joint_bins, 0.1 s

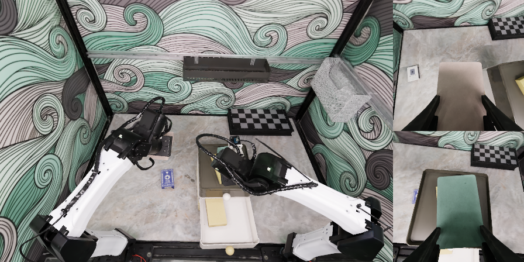R joints 62 83 89 -74 33 48, 220 -74 267, 64 4 -77, 12 -99 6, 58. L joints -28 75 87 -65 -11 -19, 299 181 290, 62 -11 -78, -12 -99 5, 58. Camera -144 60 877, 66 -1 -75, 2 -100 2

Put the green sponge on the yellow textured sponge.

128 128 128 127 128 128 144 128 128 128 128 128 128 146
